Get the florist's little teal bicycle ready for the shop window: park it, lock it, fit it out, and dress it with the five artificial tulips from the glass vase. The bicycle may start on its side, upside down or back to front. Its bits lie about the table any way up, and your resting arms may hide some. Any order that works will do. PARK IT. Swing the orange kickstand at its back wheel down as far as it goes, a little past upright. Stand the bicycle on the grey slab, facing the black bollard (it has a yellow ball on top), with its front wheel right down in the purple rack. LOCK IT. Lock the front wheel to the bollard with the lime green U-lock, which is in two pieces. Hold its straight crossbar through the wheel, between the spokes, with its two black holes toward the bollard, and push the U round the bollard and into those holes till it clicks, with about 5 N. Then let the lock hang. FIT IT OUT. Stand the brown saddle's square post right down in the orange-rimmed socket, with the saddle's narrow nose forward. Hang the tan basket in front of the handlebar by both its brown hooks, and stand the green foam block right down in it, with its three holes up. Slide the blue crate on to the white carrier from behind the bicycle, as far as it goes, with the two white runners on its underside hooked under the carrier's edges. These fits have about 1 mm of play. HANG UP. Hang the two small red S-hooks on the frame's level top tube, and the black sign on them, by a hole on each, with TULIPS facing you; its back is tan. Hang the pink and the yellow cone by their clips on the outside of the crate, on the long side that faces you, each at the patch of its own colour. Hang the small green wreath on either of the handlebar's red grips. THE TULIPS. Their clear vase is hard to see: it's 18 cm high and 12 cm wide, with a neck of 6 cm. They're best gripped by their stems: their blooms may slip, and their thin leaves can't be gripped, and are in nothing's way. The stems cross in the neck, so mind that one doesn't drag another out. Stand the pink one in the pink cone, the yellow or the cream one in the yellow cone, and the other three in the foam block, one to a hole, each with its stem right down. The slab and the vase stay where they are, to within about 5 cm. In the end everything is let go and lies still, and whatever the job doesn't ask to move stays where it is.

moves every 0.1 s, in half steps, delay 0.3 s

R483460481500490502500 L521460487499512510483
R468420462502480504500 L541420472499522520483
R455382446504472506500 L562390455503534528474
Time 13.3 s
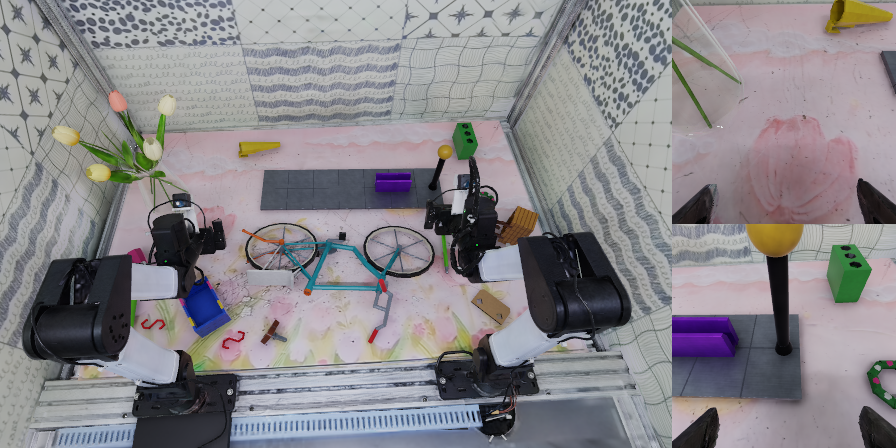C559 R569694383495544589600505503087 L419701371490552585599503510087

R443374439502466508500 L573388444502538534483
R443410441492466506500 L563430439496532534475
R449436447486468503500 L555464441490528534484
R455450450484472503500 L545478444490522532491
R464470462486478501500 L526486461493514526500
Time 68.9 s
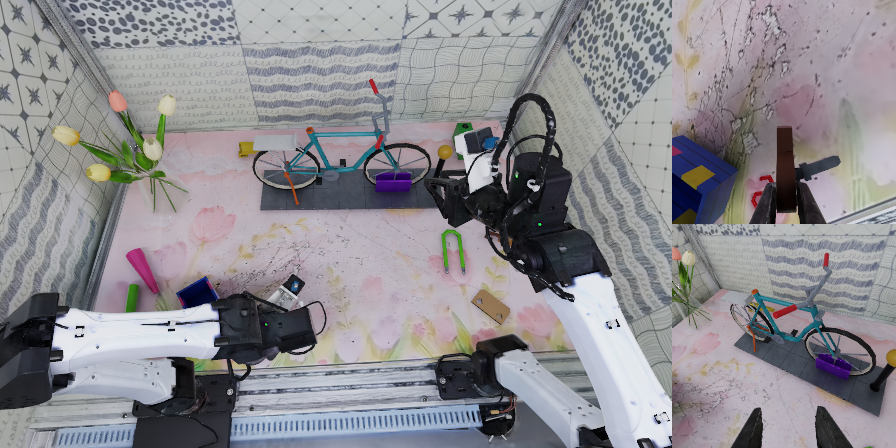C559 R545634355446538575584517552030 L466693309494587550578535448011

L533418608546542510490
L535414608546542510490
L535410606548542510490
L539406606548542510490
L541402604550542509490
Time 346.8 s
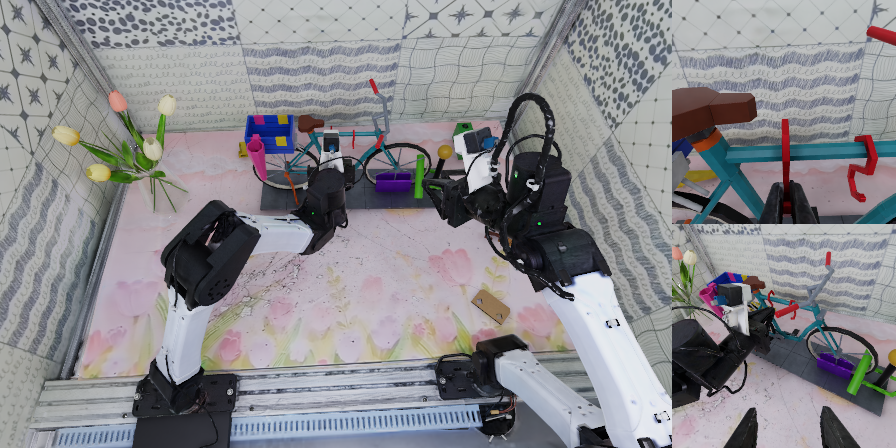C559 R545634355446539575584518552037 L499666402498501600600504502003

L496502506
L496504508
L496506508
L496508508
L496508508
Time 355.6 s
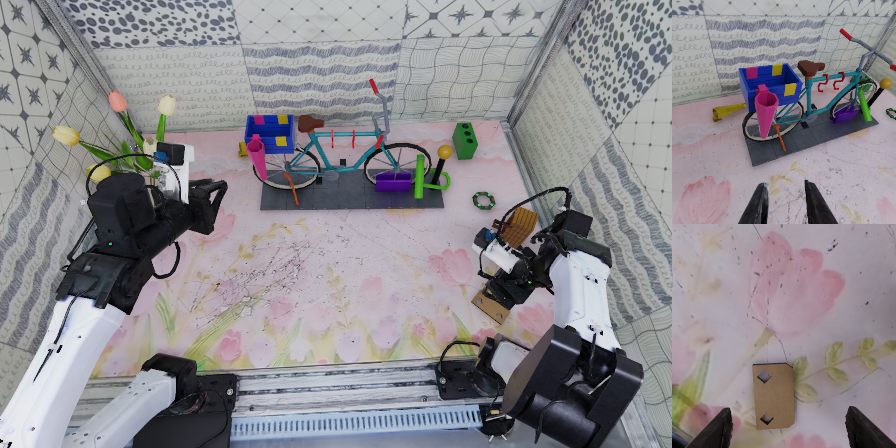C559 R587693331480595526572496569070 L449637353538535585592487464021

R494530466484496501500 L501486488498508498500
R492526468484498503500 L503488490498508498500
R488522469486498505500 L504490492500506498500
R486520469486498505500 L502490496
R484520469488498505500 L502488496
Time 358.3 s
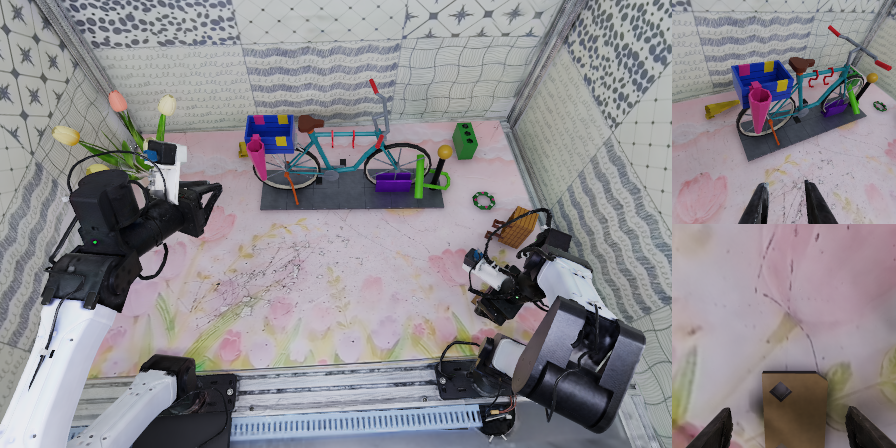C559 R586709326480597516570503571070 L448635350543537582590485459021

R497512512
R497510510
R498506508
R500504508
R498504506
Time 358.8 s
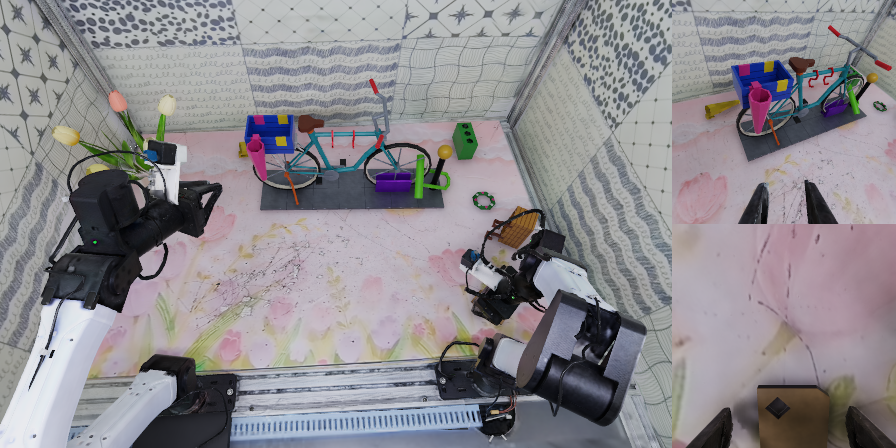C559 R585711327480597516570502571070 L448635350543537582590485459021

R498504506
R498502506
R498502504
hold
hold
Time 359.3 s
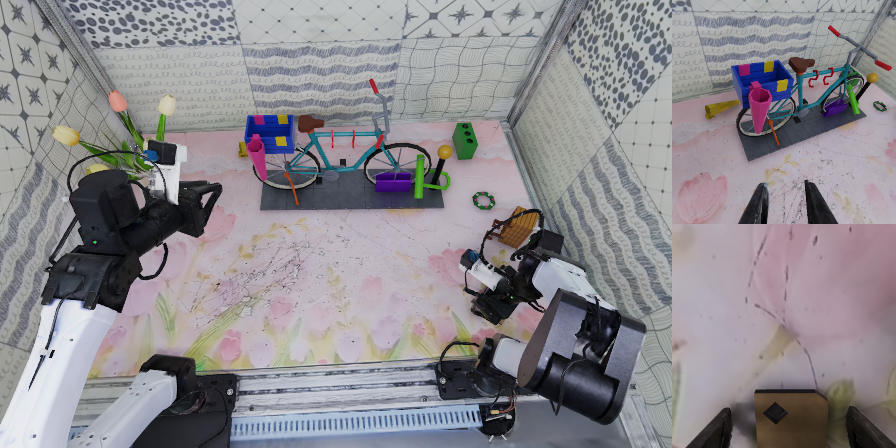C559 R585712327481597517571502571070 L448635350543537582590485459021

hold
R500498502502500500460
R500500500502500500460
R500500500500498500460
R500498500500498502460
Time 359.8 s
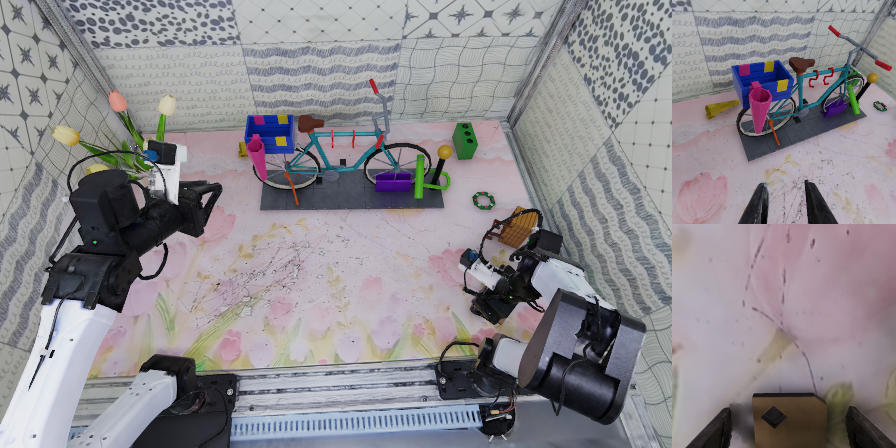C559 R585712328481597518571501570060 L448635350543537582590485459021

R500498500500500502460
R500498500500500502460
hold
hold
hold
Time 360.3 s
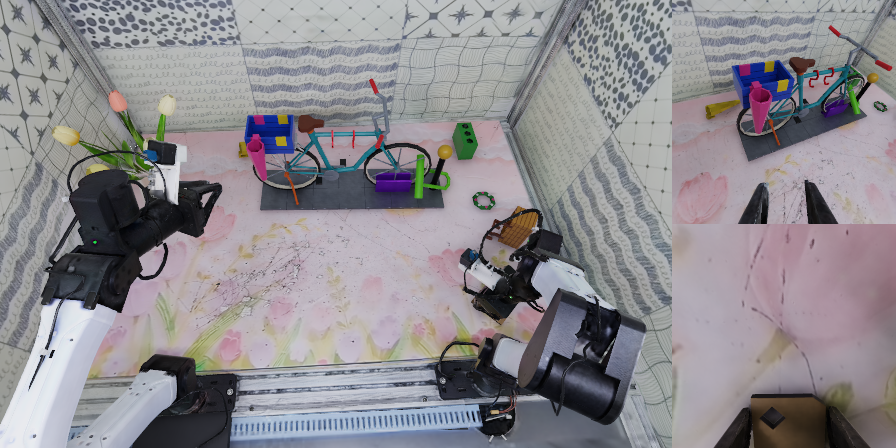C559 R585712328481597518571501571045 L448635350543537582590485460021

hold
R498482500
R498464500
R500448502
R504436504
R502454500
R500474496
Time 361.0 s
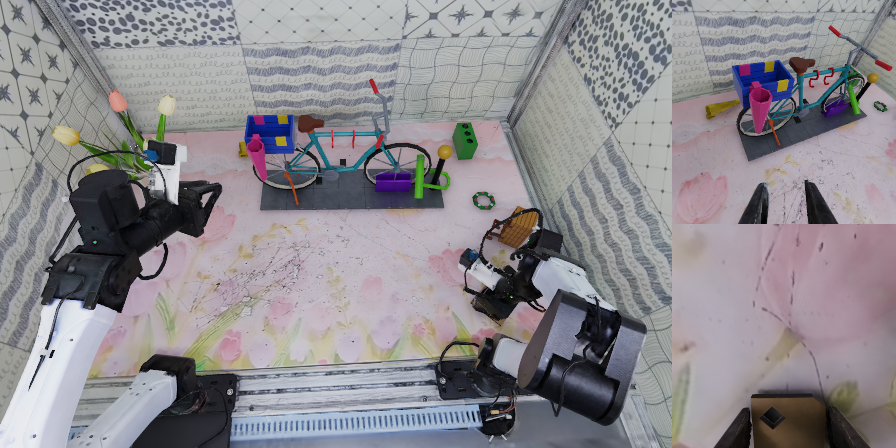C559 R584710327479596516570503571045 L448635350543537582590485460021

R500490492
R502492498
R506492502
R506492504
R506492506
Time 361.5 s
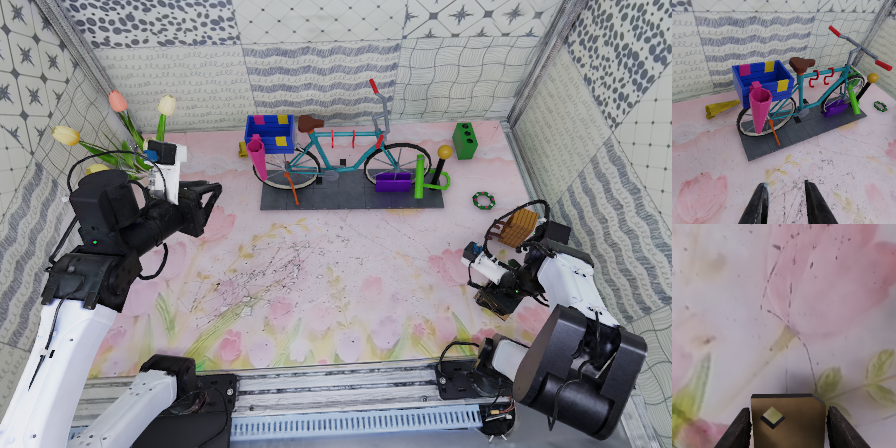C559 R584704327479596517570503571045 L448635350543537582590485460021

R506494504
R506496502
R504500500
hold
hold
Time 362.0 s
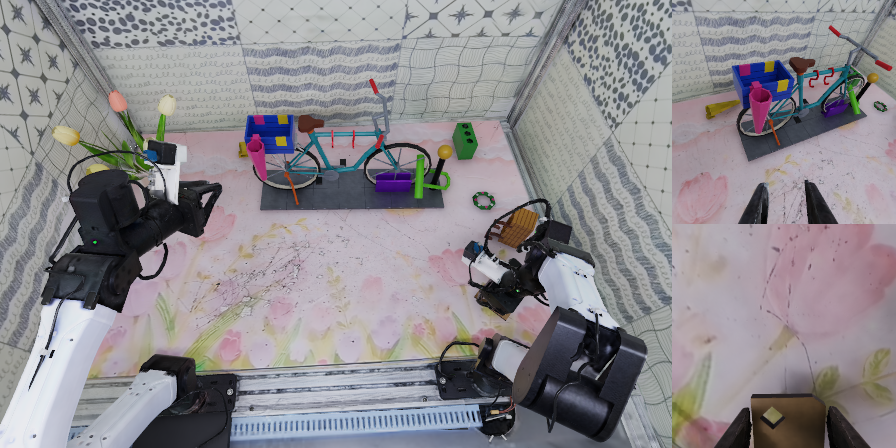C559 R584703328479596517570502571045 L448635350543537582590485460021

hold
R480482509495500510490 L510502499510504507513
R455462516493502522490 L520504497519506511513
R447456517491502526490 L524506495523508515507
R431454515486504535490 L528510493529510518513
R421454508480506541490 L526508497533508520513
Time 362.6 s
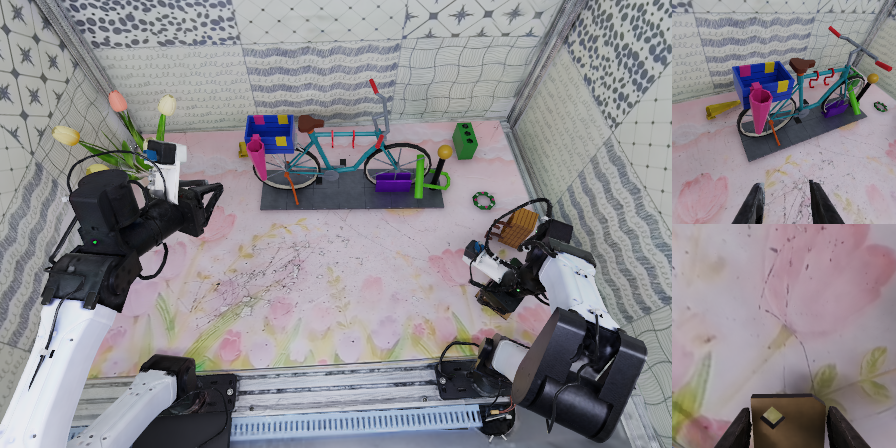C559 R584702328479596518570503571045 L448635350543536583590486459030

R426458506480506541490 L524508501531508520507
R421452508482506543490 L526506501533508520513
R417448508480508543490 L526502501535508522513
R421452508482506541490 L526506499533508520507
R421448510482506543490 L526502499535508520500
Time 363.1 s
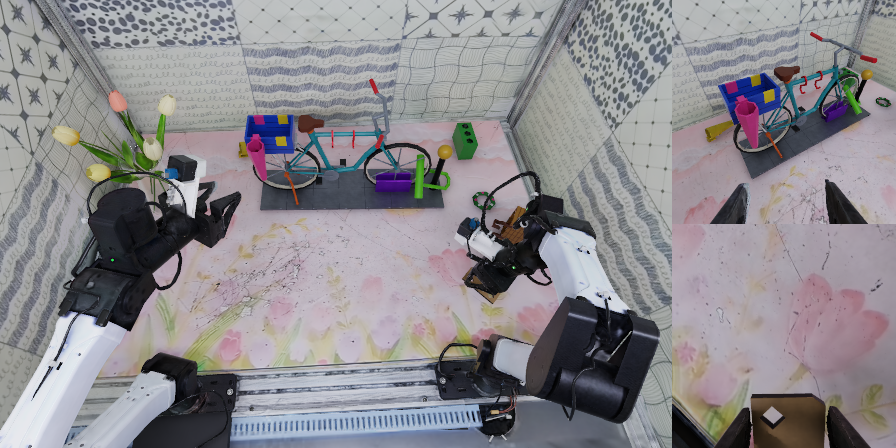C559 R575692334463592513569517570045 L454637349546527585588502452049

R419446510480508545490 L526502499537508520500
R425450508480506541490 L524502497535508520500
R423444512480506543490 L526502495535508520500
R421442512480506545490 L528500495537508520500
R425446510480506541490 L526502495535508518500
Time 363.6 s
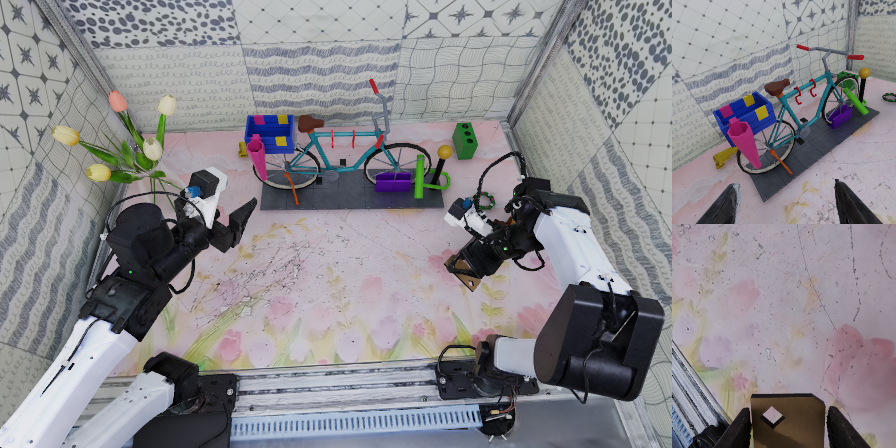C559 R562683338445583508565536567045 L460639349549516585583521448058

R423444512480504543490 L526502495535508518500
R421440514478506545490 L528502495537508520500
R429444514480504543490 L528504495533508518500
R427440516480506543490 L528506493535508520500
R425436518480506545490 L530508496535508520500
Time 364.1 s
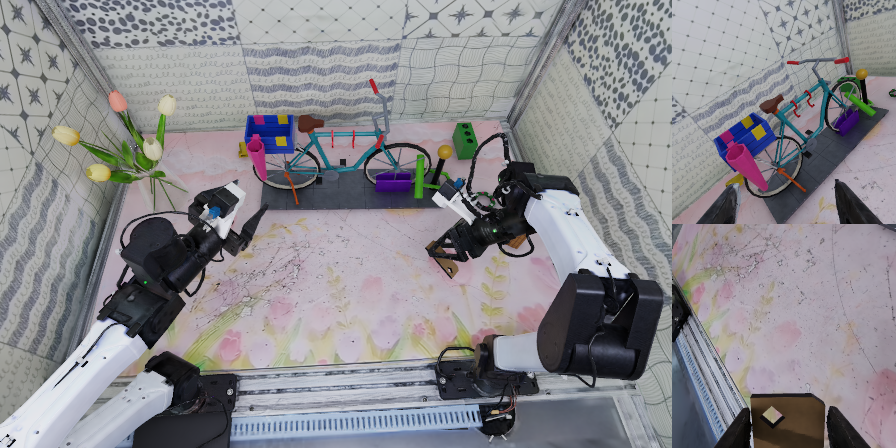C559 R551673341429571503556554563045 L465639348553505584577539449058

R429440518482504541490 L528508493531508520500
R429438524484504543490 L530508494533510520500
R426436528484504545490 L530508492535510520500
R430440528486504543490 L531508490533510518500
R430434530486504543490 L533506486535512520500
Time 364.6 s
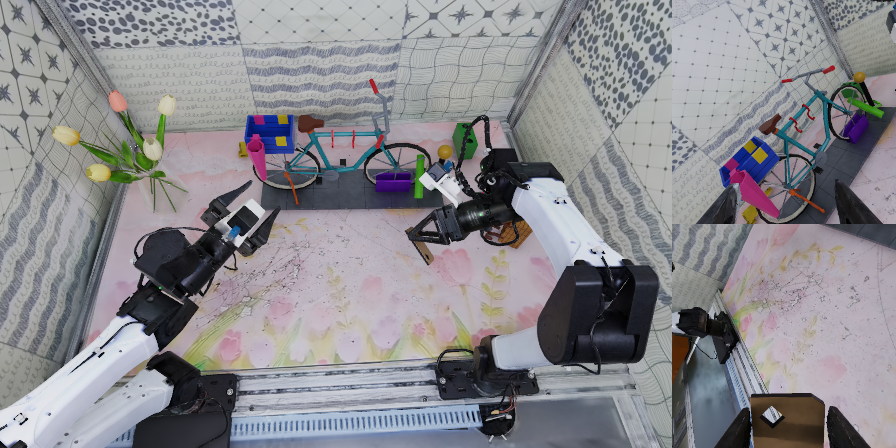C559 R539663344416554499545570555045 L470640348558496581568557454058

R428430532486502545490 L535504484537514520500
R434434529488502541490 L535506482533514518500
R433432525488500543490 L537510482533516520500
R433426523488500545490 L539508480535516520500
R437426521492498542490 L535510480533514518500
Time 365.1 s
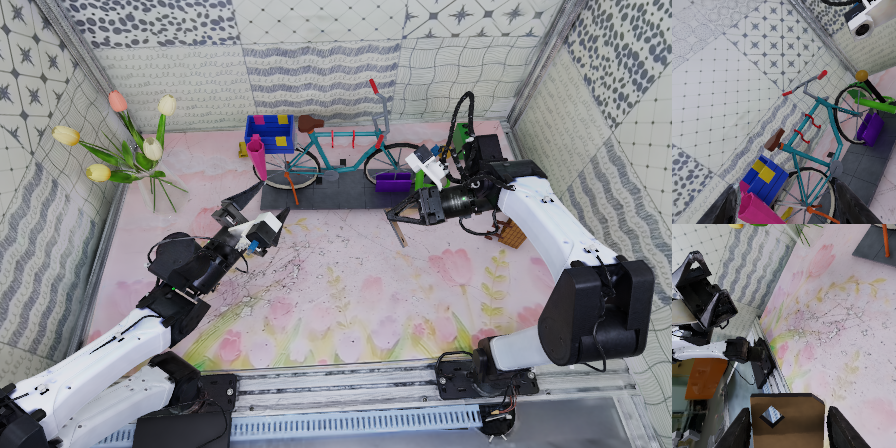C559 R526654349406535498530583546045 L474642349562488578559572464058

R457438516498498532490 L539512478537516522500
R476450509505496522490 L541512476541518524500
R488464501507496514490 L547512476547520526500
R492476496509496510490 L549514472549520527500
R492486492508496506490 L550512470549520529500
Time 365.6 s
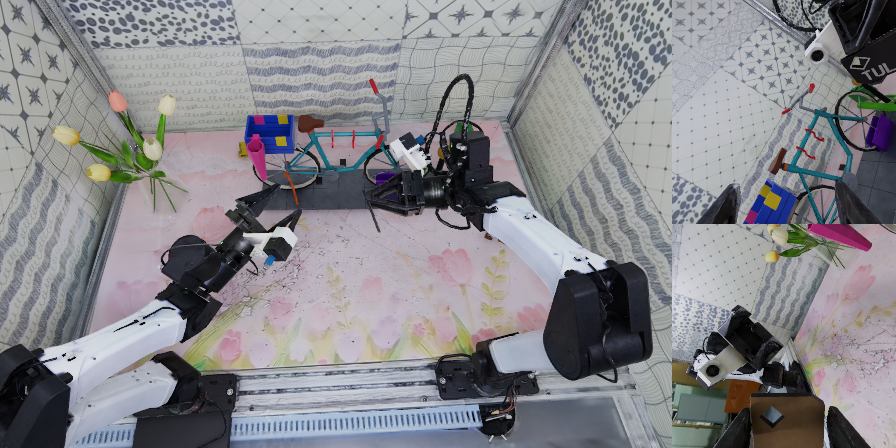C559 R516646353401516499515592536045 L480643349569482570548584475058

R495492490508494504490 L548506468551520527500
R495492490508494504490 L548504470553520527500
R496494494508496502490 L549504472553520527500
R498496496506498502490 L551500475553522527500
L549496472553522527500
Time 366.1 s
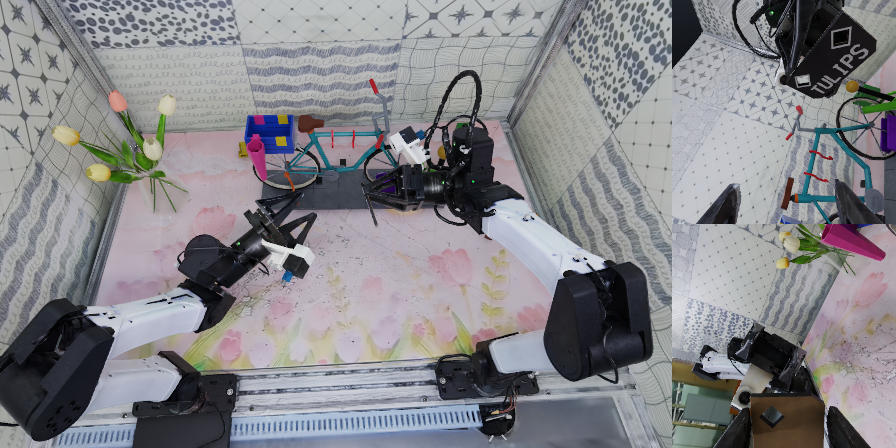C559 R515643354401512498510592537045 L488647348578478558531595494058

L547500474549520525500
L543506474543518524500
L539512476535516522500
L527512479525512515500
L525514483519510515500
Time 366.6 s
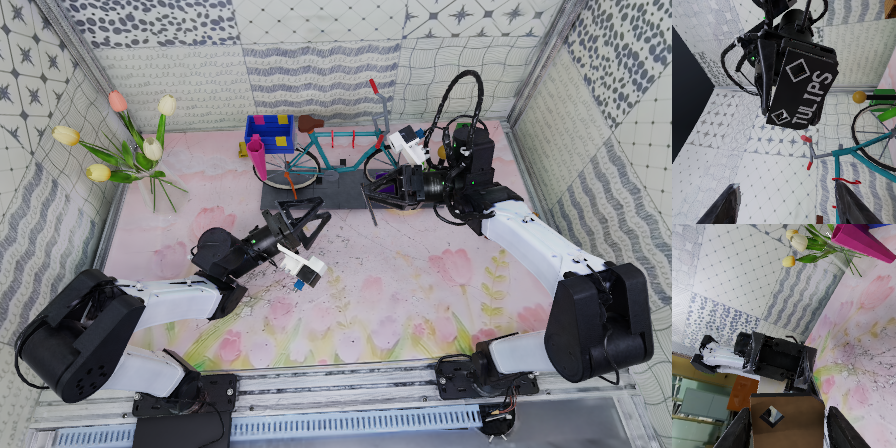C559 R515642353401510497508591540045 L496647347587476543516597520058

L525518485517510515500
L527516485517512515500
L529522487515512517500
L527526487513510517500
L521526487507508512500
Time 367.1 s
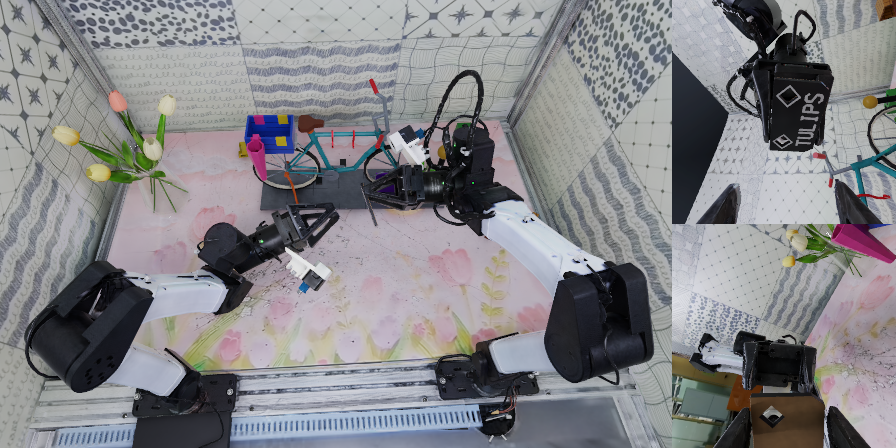C559 R515642353401510497508591540045 L500646346591477534510593536058

L515524489501508510500
L512524491498506508500
L510520493496506506500
L508520492494504506500
L508518494494504506500
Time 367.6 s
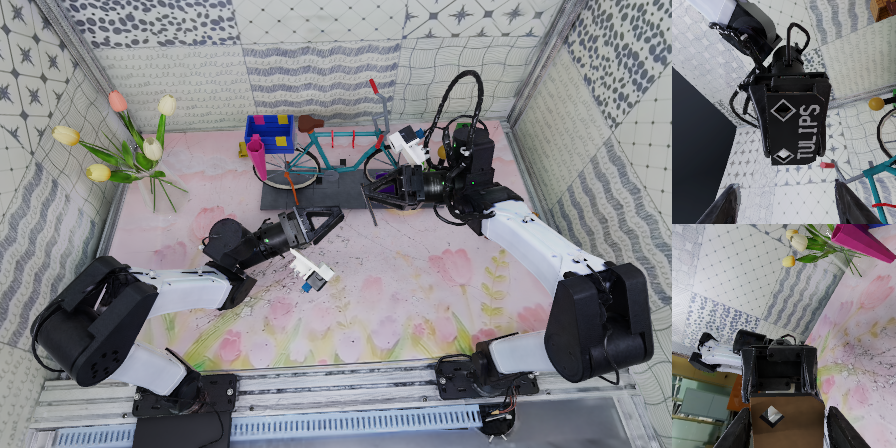C559 R515642353401510497508591540045 L503646345593478530507590544058

L506514494496502504500
L502508496
L500504498
hold
hold
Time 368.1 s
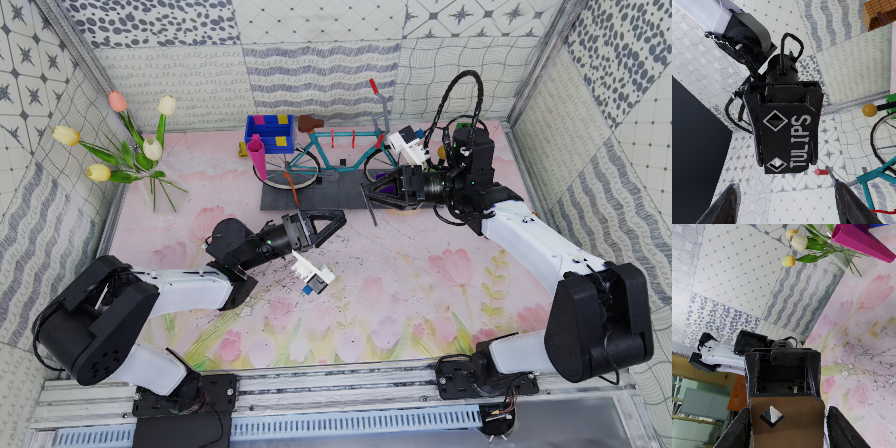C559 R515642353401510497508591540045 L504648344594481528506591542058

hold
L510502507502504498500
L521502513506508498500
L529496516506510496500
L529482512510508495500
L526470505510506493500
L524472501508504494500
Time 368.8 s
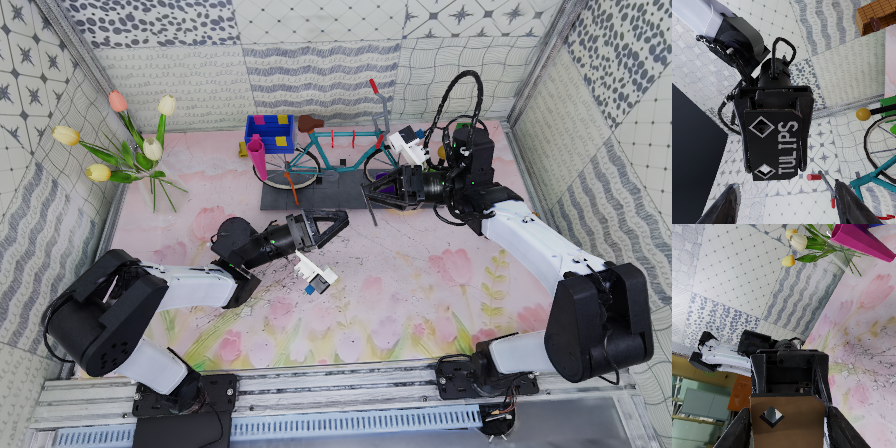C559 R515642353401510497508591540045 L506651346595483527505591541058

L524476505506502494500
L522482505504500496500
L518488507
L514488509
L513488515
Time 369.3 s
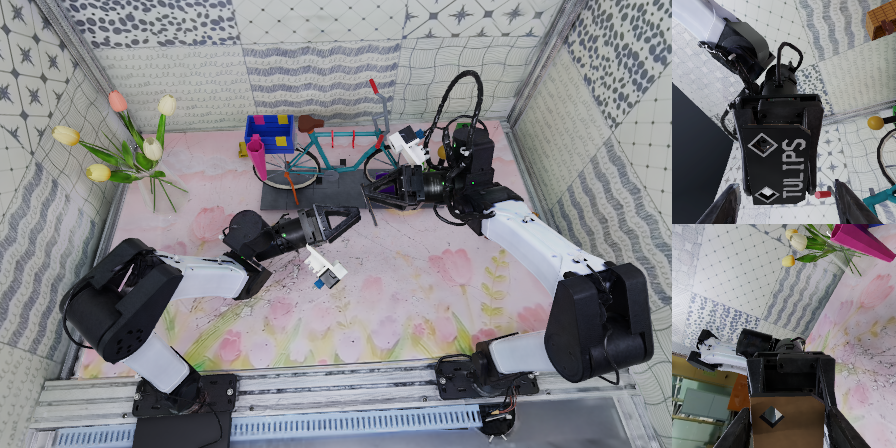C559 R515642353401510497508591540045 L511649346595480522508590543058

L515490517
L515492515
L513494515
L507494512
L503494514
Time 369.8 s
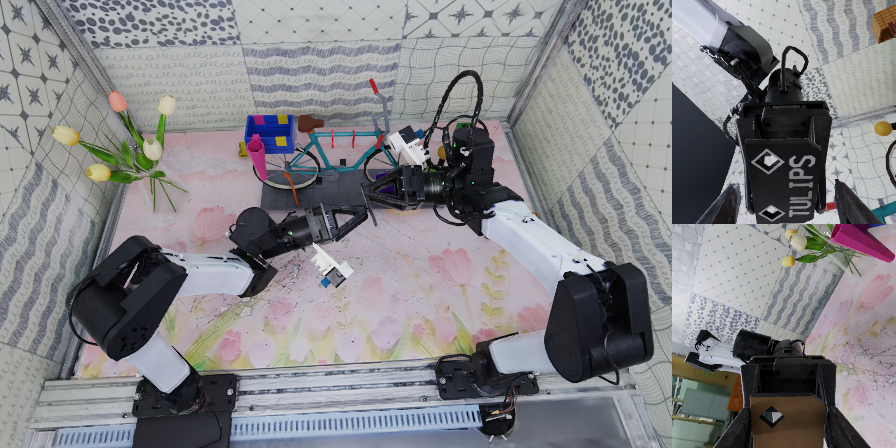C559 R515642353401510497508591540045 L514648346596480521509589544058

L501494512
L501492512
L501492512
L501492512
L502494508
L502498506
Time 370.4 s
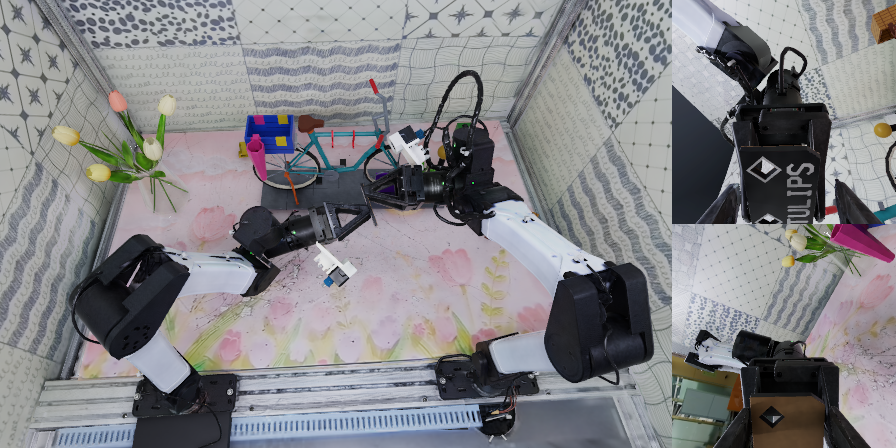C559 R515642353401510497508591540045 L515648347596480521509590544058

hold
hold
hold
hold
L500498498502502500460
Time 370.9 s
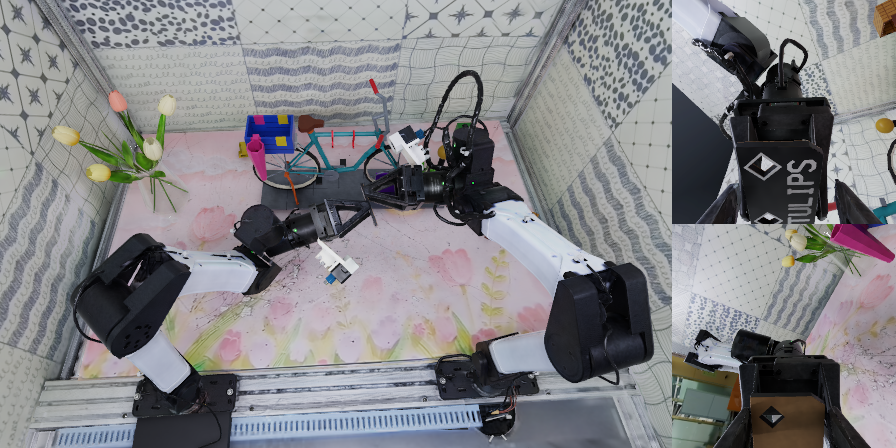C559 R515642353401510497508591540045 L516647348595479523509589544058

L500498498502500500460
L500502500500500502460
L500502500500500502460
L500502498500500502460
hold
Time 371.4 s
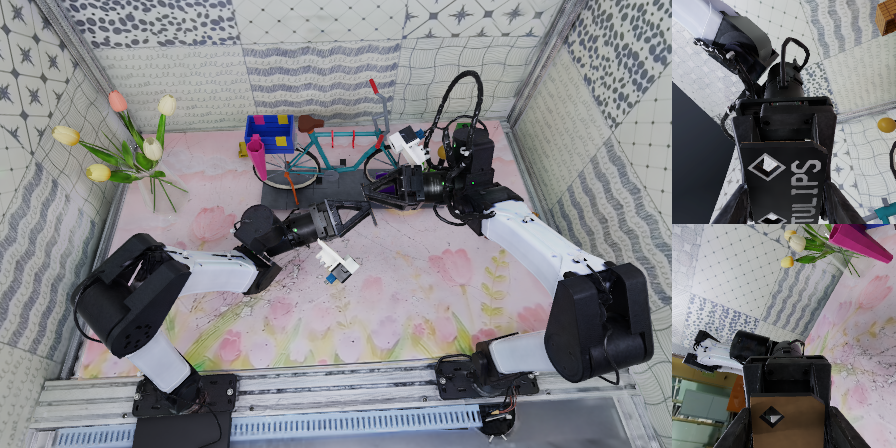C559 R515643353401511498509591540045 L516647348595479523509589545045

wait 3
R500500500500500500517
R500500500500500500517
R500500500500500500516
L496492498
L496488498
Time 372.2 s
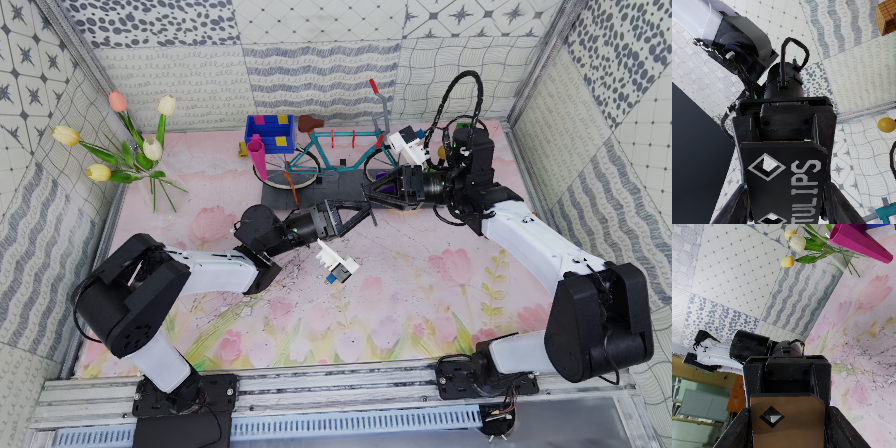C559 R515643353401511498509591540053 L516648348595480523508589544045

L496488498
R510498501 L496488498
R520498501 L496488498
R532496502 L496488498
R540492502 L496490498
R542488502 L496492500
R536482500 L498496500
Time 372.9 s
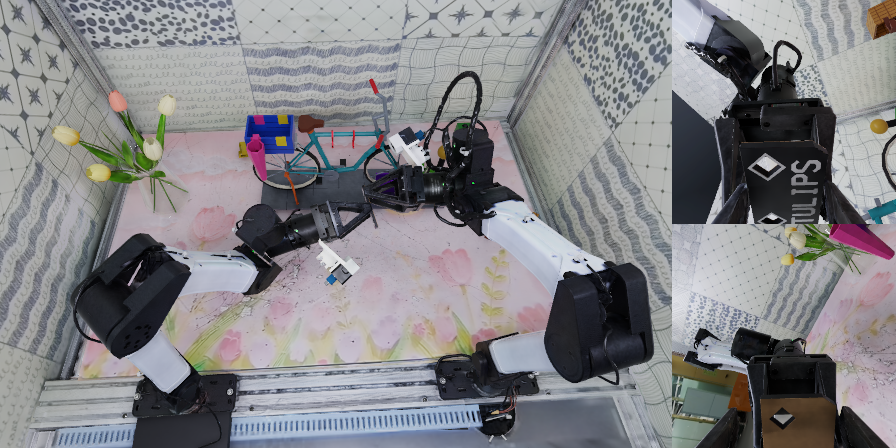C559 R516643353401511497509592539061 L516648348595482523507590544045

R532484498
R526488497
R524492497
R524494499
R524496501
